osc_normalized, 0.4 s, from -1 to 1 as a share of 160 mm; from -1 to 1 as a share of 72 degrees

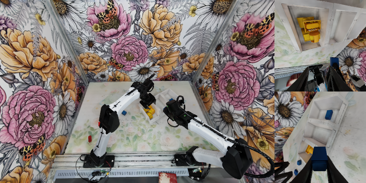R 302 -178 151, 69 6 -72, -49 -69 -53, 31. L 327 -63 173, -2 -48 -88, 52 -75 40, 50. Camera -136 54 887, 65 -1 -76, -2 -100 0

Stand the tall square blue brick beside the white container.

[0.023, -0.405, -0.303, -0.016, 0.441, -0.075, 0.57, 0.000, 0.000, -0.002, 0.001, 0.002, -0.001, -0.07]
